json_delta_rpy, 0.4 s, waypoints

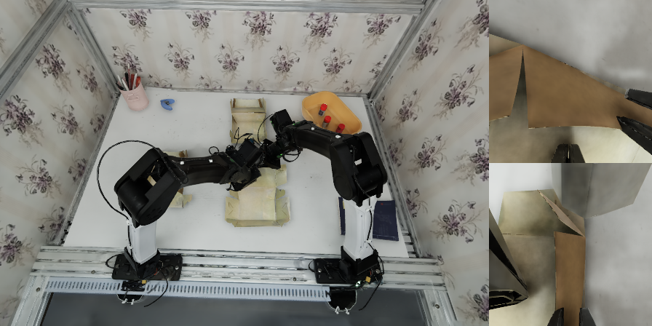R 356 -27 32, -5 61 -79, 100 2 -4, 10. L 306 -8 16, 33 -31 -89, 38 -82 43, 0. Camera -118 15 832, 51 0 -86, 2 -100 1

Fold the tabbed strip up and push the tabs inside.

{"right": {"position": {"x": 7.6, "y": -0.3, "z": 3.8}, "rotation": {"roll": -0.3, "pitch": -2.3, "yaw": -0.8}, "grip": 0.00}, "left": {"position": {"x": -1.3, "y": 3.6, "z": -6.6}, "rotation": {"roll": 1.0, "pitch": 0.8, "yaw": 0.2}}}
